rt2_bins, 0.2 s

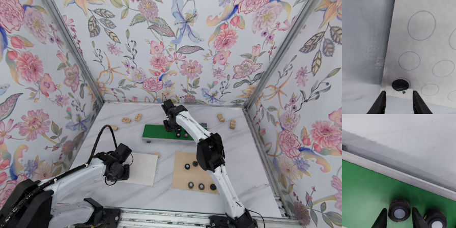R 475 -1 65, 27 13 -95, 35 -94 -3, 33. L 180 237 29, 9 2 -100, 18 -98 -1, 37. Camera -44 -36 809, 65 4 -76, 6 -100 -1

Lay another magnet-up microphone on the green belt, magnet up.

0 128 127 132 130 126 132 148 129 128 127 128 128 128 155
